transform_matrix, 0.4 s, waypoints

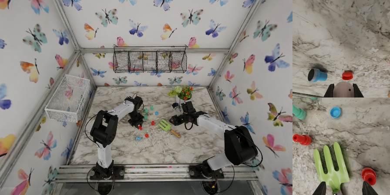R 321 -134 85, 35 45 -82, 47 -84 -26, 46. L 279 116 69, -19 -22 -96, 63 -77 6, 26. Camera -128 75 887, 64 -1 -77, -1 -100 1
right matrix: 0.807 0.472 0.355 0.321 0.295 -0.843 0.451 -0.134 0.512 -0.259 -0.819 0.085; gripper: 0.046
left matrix: 0.752 0.632 -0.185 0.279 0.594 -0.773 -0.225 0.116 -0.285 0.059 -0.957 0.069; gripper: 0.026

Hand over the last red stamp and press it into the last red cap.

right matrix: 0.830 0.344 0.439 0.312 -0.001 -0.787 0.617 -0.073 0.558 -0.513 -0.653 0.120
left matrix: 0.596 0.793 -0.123 0.296 0.671 -0.577 -0.466 0.092 -0.441 0.195 -0.876 0.103; gripper: 0.015
